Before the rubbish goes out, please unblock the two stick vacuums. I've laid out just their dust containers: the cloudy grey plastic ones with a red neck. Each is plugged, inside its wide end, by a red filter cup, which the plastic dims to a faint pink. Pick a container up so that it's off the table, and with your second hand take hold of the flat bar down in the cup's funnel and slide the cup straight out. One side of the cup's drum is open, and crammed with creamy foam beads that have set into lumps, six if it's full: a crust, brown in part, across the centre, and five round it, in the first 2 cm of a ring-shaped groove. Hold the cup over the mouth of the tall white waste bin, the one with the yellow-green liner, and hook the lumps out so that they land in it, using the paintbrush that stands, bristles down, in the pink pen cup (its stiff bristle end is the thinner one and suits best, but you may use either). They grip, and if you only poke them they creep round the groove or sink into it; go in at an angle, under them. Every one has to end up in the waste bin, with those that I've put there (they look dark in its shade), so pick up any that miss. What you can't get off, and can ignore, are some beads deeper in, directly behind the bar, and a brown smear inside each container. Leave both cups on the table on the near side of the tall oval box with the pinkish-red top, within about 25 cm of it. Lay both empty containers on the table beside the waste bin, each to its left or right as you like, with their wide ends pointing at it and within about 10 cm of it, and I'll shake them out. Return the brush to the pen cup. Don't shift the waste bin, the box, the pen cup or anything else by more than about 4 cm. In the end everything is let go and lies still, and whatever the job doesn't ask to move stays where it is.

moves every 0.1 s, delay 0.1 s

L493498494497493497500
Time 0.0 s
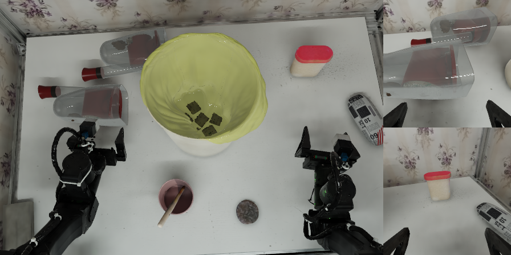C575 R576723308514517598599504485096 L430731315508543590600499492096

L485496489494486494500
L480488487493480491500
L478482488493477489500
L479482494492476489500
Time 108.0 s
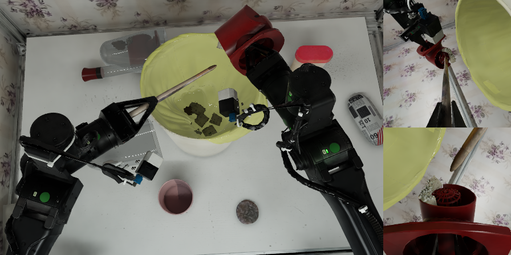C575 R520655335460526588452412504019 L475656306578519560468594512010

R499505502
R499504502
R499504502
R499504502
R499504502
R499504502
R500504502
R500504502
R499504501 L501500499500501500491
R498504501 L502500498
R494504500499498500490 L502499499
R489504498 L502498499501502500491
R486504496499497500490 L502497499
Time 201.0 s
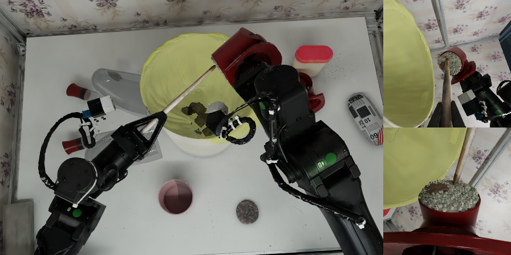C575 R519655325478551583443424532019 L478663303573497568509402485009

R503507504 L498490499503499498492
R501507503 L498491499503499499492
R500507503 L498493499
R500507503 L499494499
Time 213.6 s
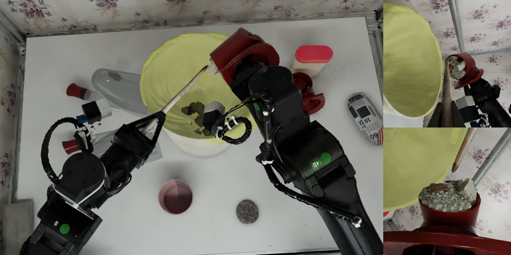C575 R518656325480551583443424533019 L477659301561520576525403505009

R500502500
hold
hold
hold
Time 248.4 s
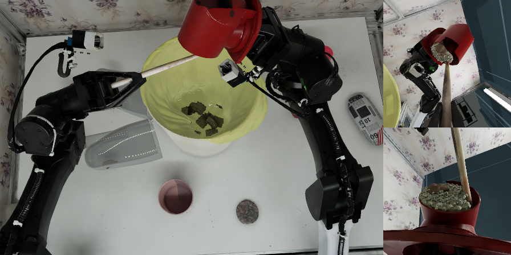C575 R507626330415447501518470406019 L471641313594471518479409465009

R523501512499506502490 L502516507490501503492
R522501519495509501490 L501515506493494499492
R518501525491512500490 L499514504496487496492
R513501524487514498490 L500517499497480496492
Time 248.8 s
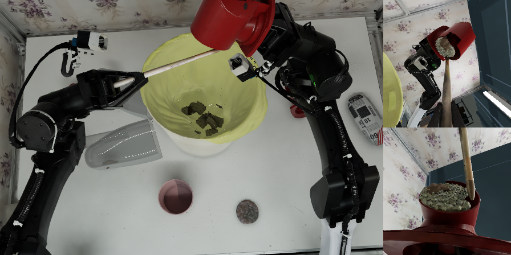C575 R512628334415448508512467406019 L471644314594474521480406472009

R511494516488515498490 L502514496498475498492
R512491508490515497490 L503511494499472502492
R513492505492515496490 L504511495499471506492
R513497504493513496490 L503512499498475507492
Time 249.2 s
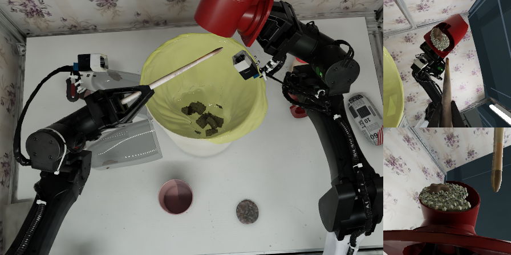C575 R514631340414455525499452412019 L474646308588472538483406470009

R511502504495511497490 L502515503497480508492
R509503503496508498490 L501518507496485508492
R507501501498507499490 L501520507496488507492
R507497498499506500490 L502517503497491506492
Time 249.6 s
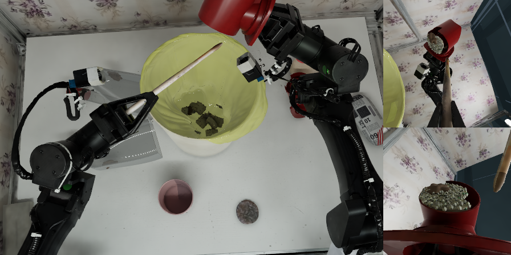C575 R515634342415462535490446417019 L476645306582476551493406467009

R508493495501505500490 L502512499498492505492
R508490492502505500490 L502509496499493505492
R508489491502504500490 L502508496500493505492
R507489492503504500490 L500509498500495504492
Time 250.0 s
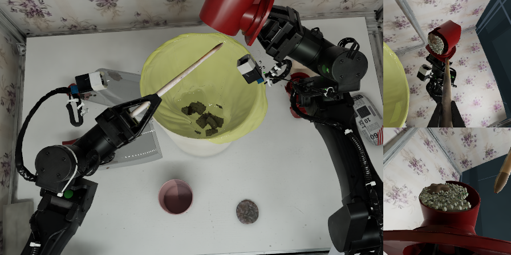C575 R516636343415465539486443419019 L477645305580480556498405468009

R506488493504503500490 L499510501499496503492
R506489493504503501490 L498510503499497503492
R506489493504502501490 L499510502499498502492
R506488493504502501490 L499508501
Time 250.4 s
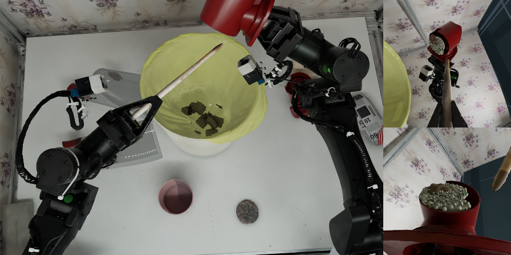C575 R516636343415466541485442420019 L477646304579482558501405469009

R505488493504502501490 L499507501
R503490494504501501490 L499507500
R501494496503500501490 L500505500
hold
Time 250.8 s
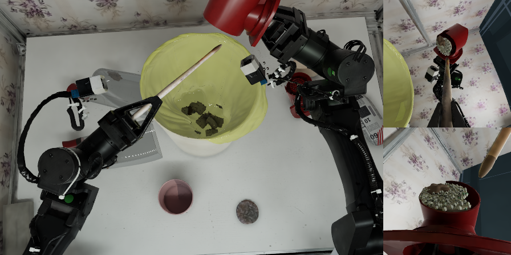C575 R518633341416464541484444419019 L477648305579483559502405470009

R500502501
R500503502
R500503502
R500504502
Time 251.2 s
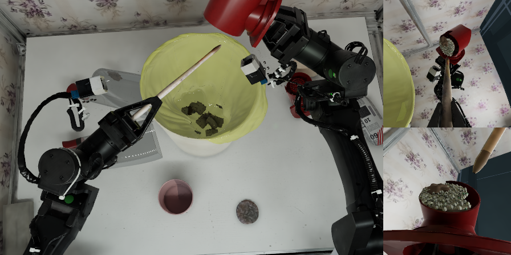C575 R518632340416463540484446417019 L477648305578483560503405469009

R500504502
R500504502
R500503502
R499503502
R499503502
R494503500 L499496500502499499492
R488503498499498499490 L498492500504498498492
R484503496499497499490 L497491500504498498492
R481502495499496499490 L497489500505498498492
R478502493500495499490 L496489500505498498492
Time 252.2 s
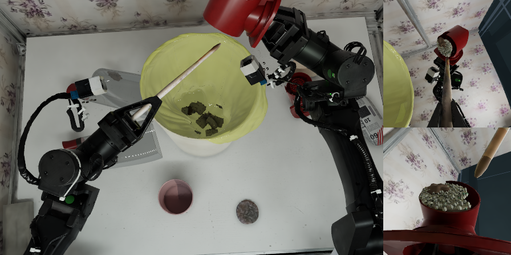C575 R517633340416463540485445418019 L477647305578481560502405468009

R478502493500495499490 L496488500505498498492
R479501493500495499490 L496488500505498498492
R479501492500495499490 L496488501505498498492
R476502491500495499490 L495488501505497498492
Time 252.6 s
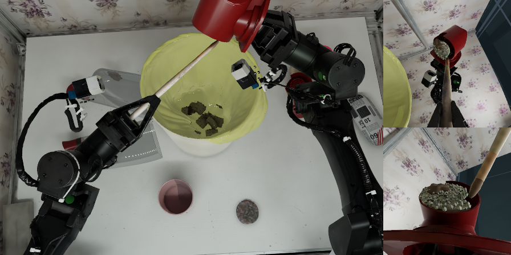C575 R512633338415463537488445417019 L476645305577479560501406465009

R474502490500494499490 L495489501505497498492
R474502490500494499490 L495490501504497498492
R476502490500495499490 L495491501504497498492
R480502492500496499490 L496492502503497498492
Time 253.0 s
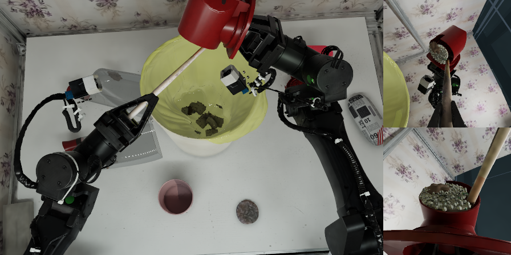C575 R506633335413463532492445417019 L475643305575476561501407463009

R482502492500496499490 L496493502502498498492
R486502495500497499490 L498497502
R489502496 L499500501500499500492
R492502498 L499502502499500501492
